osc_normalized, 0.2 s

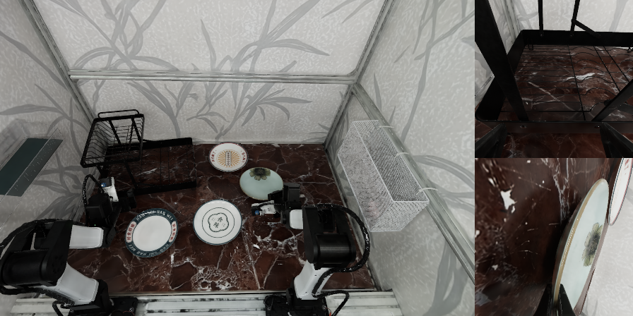R 397 -262 37, 72 25 -65, 61 21 76, 6. L 385 348 90, 92 15 -37, 18 -98 4, 95. Camera -136 -85 902, 66 -3 -75, -2 -100 3

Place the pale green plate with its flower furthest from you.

[0.000, 0.000, 0.000, 0.000, -0.002, -0.007, 1.00, 0.000, 0.000, 0.000, 0.000, 0.000, 0.000, -1.00]
